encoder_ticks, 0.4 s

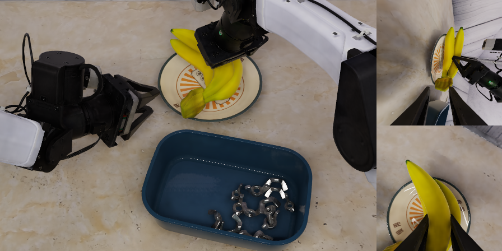R joints 29 144 132 -53 -2 -1, 515 -20 64, 38 22 -90, 49 -87 0, 32. L joints -17 105 42 33 28 -76, 402 98 70, 59 -67 -45, 30 -33 89, 33. Camera -105 0 696, 59 4 -81, 2 -100 -3
2381,3684,3549,1442,2029,2036,32,1857,3245,2528,2425,2366,1182,33

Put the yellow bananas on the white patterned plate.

2381,3694,3558,1428,2030,2036,0,1857,3245,2528,2425,2366,1182,34
